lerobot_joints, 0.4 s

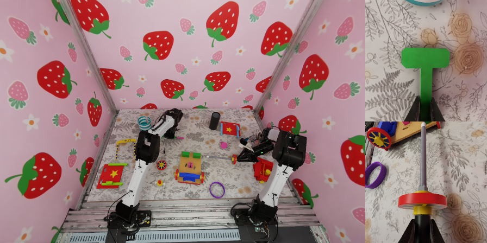R joints -22 125 80 -83 -42 -108, 288 -299 50, -15 80 -58, 90 -13 -42, 19. L joints -25 146 131 -69 -17 -105, 485 143 20, 20 24 -95, 97 -16 16, 12. Camera -132 66 863, 67 -2 -74, -2 -100 1
{"right_j1.pos": -21.8, "right_j2.pos": 124.8, "right_j3.pos": 80.4, "right_j4.pos": -83.3, "right_j5.pos": -42.3, "right_j6.pos": -108.0, "right_grip.pos": 20, "left_j1.pos": -24.6, "left_j2.pos": 146.2, "left_j3.pos": 130.6, "left_j4.pos": -68.9, "left_j5.pos": -17.2, "left_j6.pos": -105.3, "left_grip.pos": 13}

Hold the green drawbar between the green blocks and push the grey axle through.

{"right_j1.pos": -21.8, "right_j2.pos": 124.8, "right_j3.pos": 80.4, "right_j4.pos": -83.3, "right_j5.pos": -42.3, "right_j6.pos": -108.0, "right_grip.pos": 0, "left_j1.pos": -25.8, "left_j2.pos": 144.3, "left_j3.pos": 135.6, "left_j4.pos": -75.7, "left_j5.pos": -17.4, "left_j6.pos": -106.5, "left_grip.pos": 0}
